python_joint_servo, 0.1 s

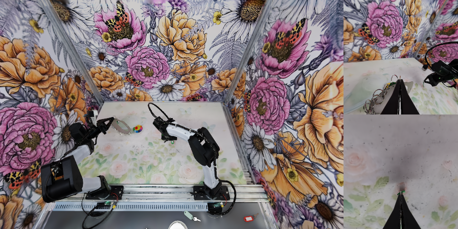R joints 42 112 82 -51 19 46, 331 -75 65, 35 -15 -93, -11 -99 11, 1. L joints 23 76 31 44 62 -21, 351 289 241, 77 -64 -1, -59 -72 37, 2. Camera -149 -83 875, 65 1 -76, 0 -100 0
right.servo_j([0.740, 1.956, 1.429, -0.886, 0.336, 0.802])
right.gripper.move(0.001)
left.servo_j([0.396, 1.322, 0.533, 0.766, 1.090, -0.362])
left.gripper.move(0.002)

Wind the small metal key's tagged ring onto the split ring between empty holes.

right.servo_j([0.741, 1.927, 1.429, -0.864, 0.346, 0.792])
right.gripper.move(0.000)
left.gripper.move(0.000)
